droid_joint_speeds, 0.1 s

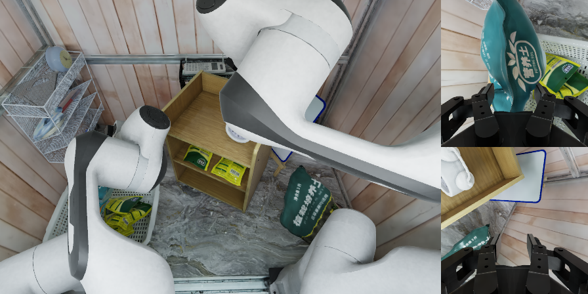R joints 55 -44 -5 -128 -41 76 -34, 308 -216 543, 37 -50 -78, 42 -66 62, 36. L joints 27 -76 -59 -162 -20 104 -53, 260 280 287, 5 61 -79, 26 -77 -58, 54. Camera -120 -48 890, 63 -2 -78, -2 -100 0

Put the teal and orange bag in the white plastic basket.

[0.00, 0.00, 0.00, 0.00, 0.00, 0.00, 0.00, 0.58, 0.00, 0.03, -0.08, -0.03, -0.06, 0.07, -0.03, 0.80]
